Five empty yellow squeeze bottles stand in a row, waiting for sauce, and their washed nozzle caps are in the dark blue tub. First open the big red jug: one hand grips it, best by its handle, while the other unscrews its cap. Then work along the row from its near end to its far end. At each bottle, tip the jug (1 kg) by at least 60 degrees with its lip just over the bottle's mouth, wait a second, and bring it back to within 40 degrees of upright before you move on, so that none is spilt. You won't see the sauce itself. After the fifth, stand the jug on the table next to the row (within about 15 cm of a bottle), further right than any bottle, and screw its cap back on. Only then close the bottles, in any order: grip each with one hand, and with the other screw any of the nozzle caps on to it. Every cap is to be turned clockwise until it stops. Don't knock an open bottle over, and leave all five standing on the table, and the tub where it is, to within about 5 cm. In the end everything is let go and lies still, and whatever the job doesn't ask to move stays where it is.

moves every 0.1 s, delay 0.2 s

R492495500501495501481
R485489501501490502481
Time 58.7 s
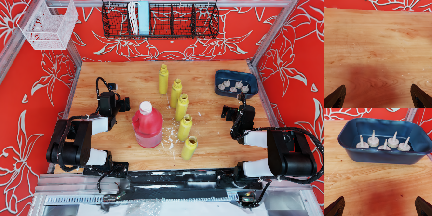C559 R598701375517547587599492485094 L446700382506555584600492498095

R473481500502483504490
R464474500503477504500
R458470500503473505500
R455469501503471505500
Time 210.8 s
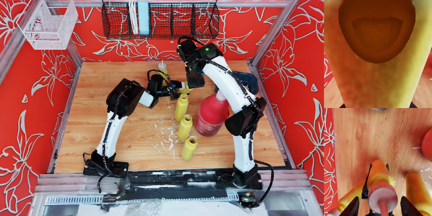C559 R541663385509593537521534408055 L536695395598510518513538408049

R525489506498468494500
R523493509498468494500
R522496511498467494500 L496498497495501497500
R521499513499467494500 L492494493490502494500
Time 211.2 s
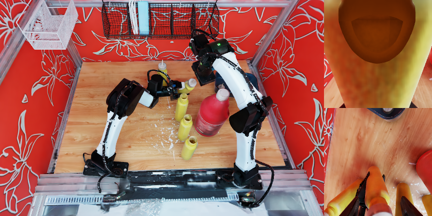C559 R550663389507594533543527414055 L536695395598510518513538408049

R519503516499467495500 L487492489485502492500
R518508519499467495500 L481489487482501490500
R517513520499466494500 L477487489482500489500
R516517522499466494500 L476484489483500488500
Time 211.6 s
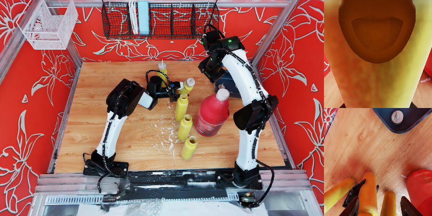C559 R558664393502595531566522428055 L534695392599508515513526404049

R516517522499466494500 L479485490486500488500
R516516522500467495500 L480489490488500489500
R517515521501467495500 L485498494492500492500
R518515520501467496500 L489508498496499496500
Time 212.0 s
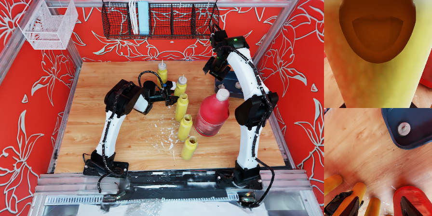C559 R564670399499596527584516448055 L528696388599502515515505401049

R519516519502466496500 L493513501
R519517520502466496500 L495516501
R519518518502466496500 L496512501499498501500
R519520518502467496500 L496509502
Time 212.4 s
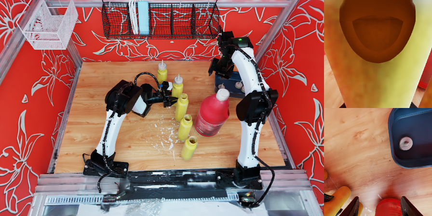C559 R573676404495597524597511476055 L525697387599499515515499401049

R519520517502467496500 L496505502
R519519517503467496500 L496505502
R519518517503467496500 L496505502500498501528
R519519516503466497500 L496505502500498501528
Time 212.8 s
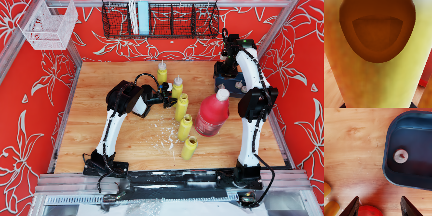C559 R579683408493598521600507500055 L525698387599499515515498401049

R520520515503466497500 L497504503500498501516
R520522512502467497500 L498504502
R520523510503467497500 L493503499501500501500
R518523510503467497500 L488502495501502502500
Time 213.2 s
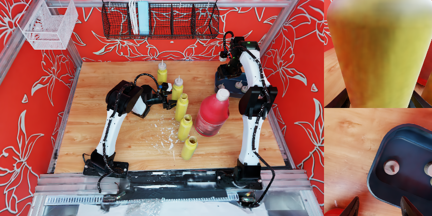C559 R587691412491598518595503531055 L524699387599499515515498401076

R515521509503470498500 L475500492500502503500
R512521507502473498500 L466495490501503503500
R505513506502480500500 L464487482503501503500
R500505505503487501500 L466479477506498502500
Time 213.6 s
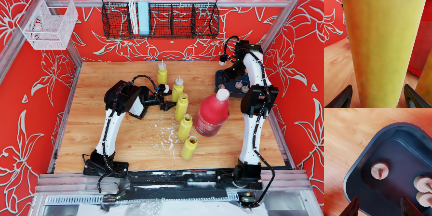C559 R594698414490598516584500554055 L517703386599504517517495402076

R496499505503491501500 L479479478506499502500
R496498504503494502500 L488482474506497502500
R496498503502496502500 L492485474505495502500
R496498503502496502500 L492488473504493503500
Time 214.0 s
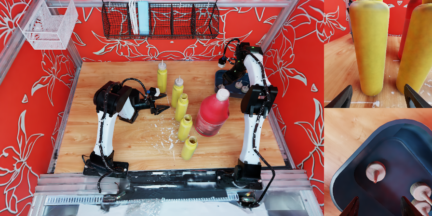C559 R595700414489598516579499561055 L507700379598507520521498402076

R497498502502497502500 L496486485505494501500
R498498501 L502486489506494501500
L505488490504494501500
L506490488503495501500
